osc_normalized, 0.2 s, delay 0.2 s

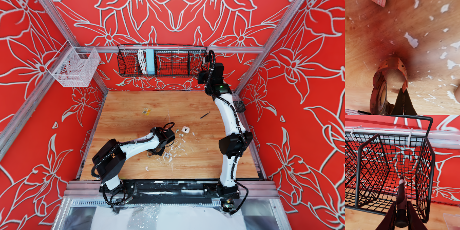R 618 -175 333, 91 20 -35, 21 -98 0, 16. L 208 109 28, 1 25 -97, -33 -91 -25, 4. Camera -3 -15 850, 51 1 -86, 4 -100 1

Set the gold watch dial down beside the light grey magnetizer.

[-0.134, -0.020, 0.044, 0.008, -0.035, -0.002, 1.00, -0.008, -0.024, 0.017, -0.165, 0.027, 0.030, 1.00]
